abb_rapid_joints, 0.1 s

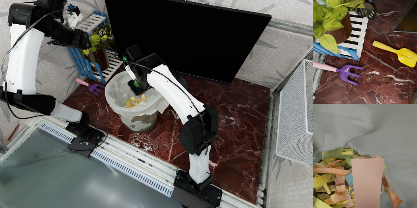R joints 62 109 114 -70 5 -4, 226 78 240, 29 33 -90, 88 -46 11, 17. L joints 12 71 108 -90 1 0, 234 355 379, 59 13 -80, 20 -98 -1, 70. Camera -172 -191 811, 51 25 -82, 43 -90 0
T_ROB_R: MoveAbsJ [61.7,108.8,113.7,-70.3,5.1,-3.8], vmax, fine, tool0;
T_ROB_R: g_MoveTo 16.9;
T_ROB_L: MoveAbsJ [12.4,70.9,107.8,-90.1,0.7,0.3], vmax, fine, tool0;
T_ROB_L: g_MoveTo 69.6;

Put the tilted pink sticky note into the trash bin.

T_ROB_R: MoveAbsJ [62.6,112.2,112.8,-74.9,1.5,-4.5], vmax, fine, tool0;
T_ROB_R: g_MoveTo 0.5;
T_ROB_L: g_MoveTo 70.4;
